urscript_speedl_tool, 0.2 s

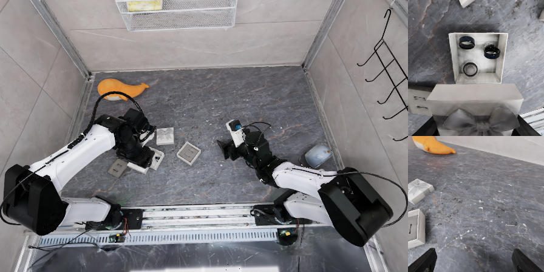R 78 737 403, -52 43 74, 82 1 57, 83. L -254 740 310, 3 100 0, 92 -3 -40, 73. Camera 829, -2 87 49, 100 2 0

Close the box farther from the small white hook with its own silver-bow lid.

speedl(in_tool([0.000, 0.000, 0.000, 0.00, 0.00, 0.00]), a=5) # right
rq_move(26) # right
speedl(in_tool([0.071, -0.033, 0.046, -0.30, 0.34, -0.01]), a=5) # left
rq_move(65) # left
